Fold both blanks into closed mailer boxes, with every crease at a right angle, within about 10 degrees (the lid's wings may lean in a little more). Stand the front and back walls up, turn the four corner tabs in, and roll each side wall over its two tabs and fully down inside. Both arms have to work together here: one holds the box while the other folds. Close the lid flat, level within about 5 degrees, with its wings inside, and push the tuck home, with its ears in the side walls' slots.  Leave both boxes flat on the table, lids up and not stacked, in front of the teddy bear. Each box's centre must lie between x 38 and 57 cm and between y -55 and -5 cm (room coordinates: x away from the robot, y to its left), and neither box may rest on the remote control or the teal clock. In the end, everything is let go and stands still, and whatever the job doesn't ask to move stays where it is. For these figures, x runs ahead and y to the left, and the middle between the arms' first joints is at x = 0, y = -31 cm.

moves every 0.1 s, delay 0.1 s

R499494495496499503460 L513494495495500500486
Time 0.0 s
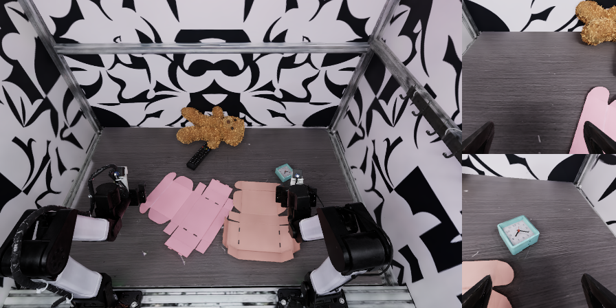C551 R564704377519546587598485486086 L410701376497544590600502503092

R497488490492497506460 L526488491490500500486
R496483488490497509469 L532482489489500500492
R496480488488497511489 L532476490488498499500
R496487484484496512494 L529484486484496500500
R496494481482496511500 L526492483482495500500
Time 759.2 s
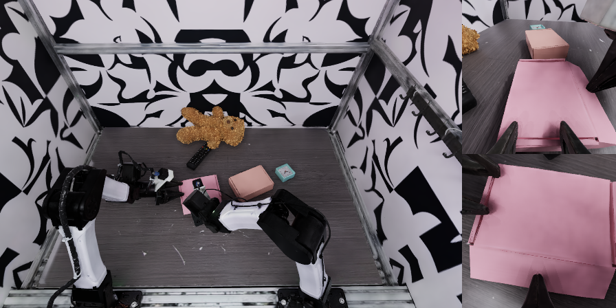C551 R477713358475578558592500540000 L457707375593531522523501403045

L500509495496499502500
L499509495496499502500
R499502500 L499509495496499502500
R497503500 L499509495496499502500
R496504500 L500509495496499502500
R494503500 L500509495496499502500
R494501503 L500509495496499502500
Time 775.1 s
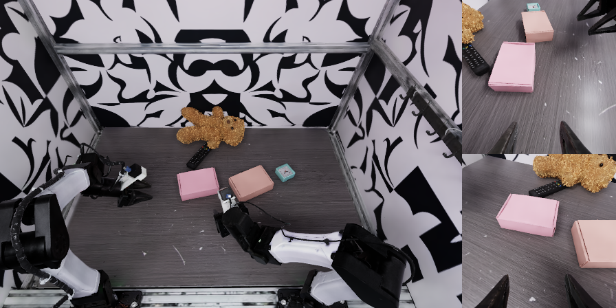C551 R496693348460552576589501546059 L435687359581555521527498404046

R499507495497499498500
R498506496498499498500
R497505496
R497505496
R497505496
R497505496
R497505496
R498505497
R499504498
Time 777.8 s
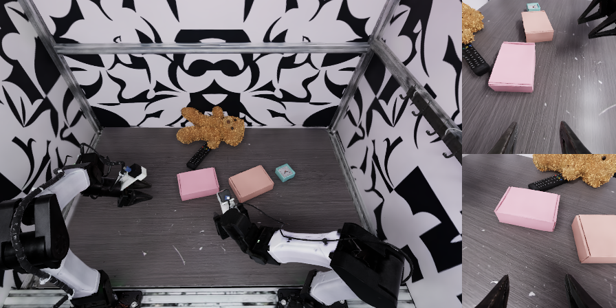C551 R496695347461555574588499547059 L435687359581555521527498404046

hold
hold
hold
hold
hold
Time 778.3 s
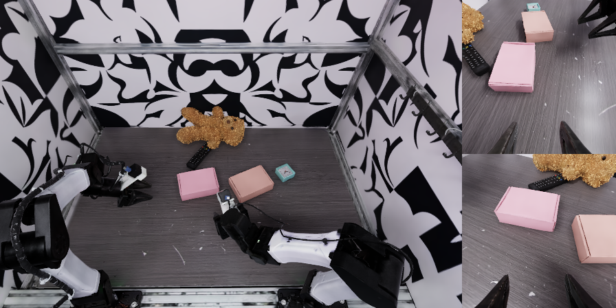C551 R496695347461555574588499547059 L435687359581555521527498404046

done
